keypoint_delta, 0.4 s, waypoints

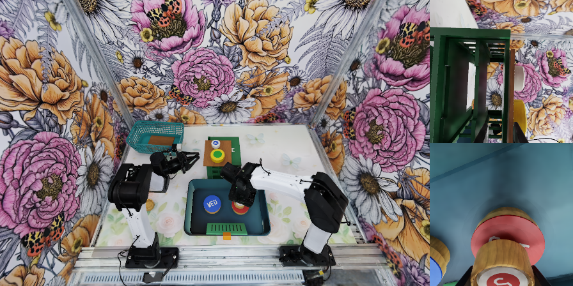R 100 813 337, -2 100 2, 94 3 -35, 50. L -97 727 525, 88 2 47, 1 -100 3, 23. Camera 886, -1 77 64, 100 2 0

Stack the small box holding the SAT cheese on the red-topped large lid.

R502514502517504490497498498 L464492452487510525481519522
